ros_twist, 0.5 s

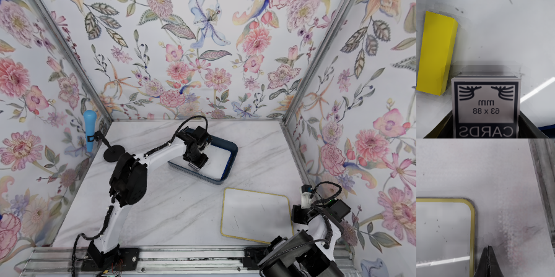R 169 -447 35, 52 -8 -85, -16 -99 0, 0. L 408 -11 47, 23 -15 -96, -59 -81 -2, 63. Camera -62 -58 794, 64 -1 -77, -1 -100 0

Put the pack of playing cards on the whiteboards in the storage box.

right_twist: {linear: {x: 0.000, y: 0.000, z: 0.000}, angular: {x: 0.00, y: 0.00, z: 0.00}}
right_gripper: {position: 0.000}
left_twist: {linear: {x: 0.007, y: -0.005, z: -0.034}, angular: {x: 0.00, y: 0.00, z: -0.01}}
left_gripper: {position: 0.022}
